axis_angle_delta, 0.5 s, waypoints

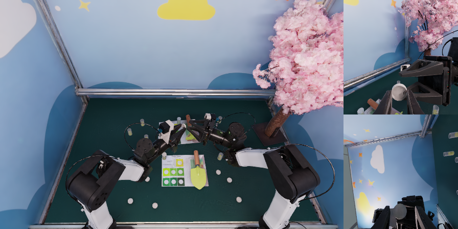R 375 -25 227, 39 92 8, -12 14 -98, 35. L 355 15 235, 64 -75 18, -76 -65 0, 22. Camera -129 64 895, 65 -1 -76, 0 -100 1

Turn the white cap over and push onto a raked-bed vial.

right position: -0.2 1.0 0.5; rotation: 0.14 -0.71 -0.69 1.1; gripper: 3.6
left position: 0.0 0.1 -0.1; rotation: 0.99 0.05 0.13 0.4; gripper: 0.8
